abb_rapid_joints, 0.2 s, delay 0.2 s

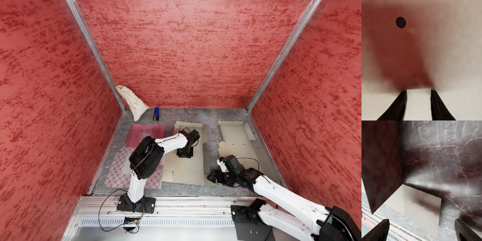R joints 37 65 28 -31 -20 43, 148 -124 40, 8 48 -87, -2 -88 -48, 83. L joints -41 116 81 -53 0 -40, 286 57 16, 1 -2 -100, -1 -100 2, 30. Camera -43 67 800, 63 4 -77, 8 -100 1
T_ROB_R: MoveAbsJ [37.3,64.7,28.3,-31.4,-20.0,43.3], vmax, fine, tool0;
T_ROB_R: g_MoveTo 82.8;
T_ROB_L: MoveAbsJ [-41.0,116.0,80.8,-52.9,-0.1,-40.4], vmax, fine, tool0;
T_ROB_L: g_MoveTo 30.2;

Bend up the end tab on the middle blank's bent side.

T_ROB_R: MoveAbsJ [38.8,65.8,26.4,-26.1,-18.8,45.0], vmax, fine, tool0;
T_ROB_R: g_MoveTo 84.1;
T_ROB_L: MoveAbsJ [-41.7,118.5,79.3,-51.0,-0.8,-40.6], vmax, fine, tool0;
T_ROB_L: g_MoveTo 29.7;
